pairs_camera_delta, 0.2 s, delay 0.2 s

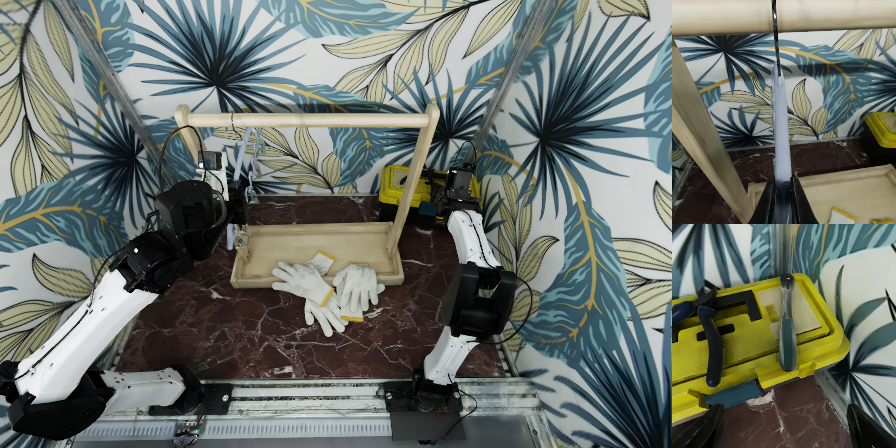R 375 -77 900, 40 -17 90, 87 38 -32, 85. L -218 -83 610, 7 -63 77, 100 9 -2, 11. Camera 888, 2 -62 -78

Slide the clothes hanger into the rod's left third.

R: position x=-3 y=+1 z=-22 rotation rx=+1.1 ry=+0.4 rz=+0.4 grip=+5 | L: position x=-6 y=-2 z=-5 rotation rx=+1.7 ry=+1.1 rz=-0.7 grip=-11
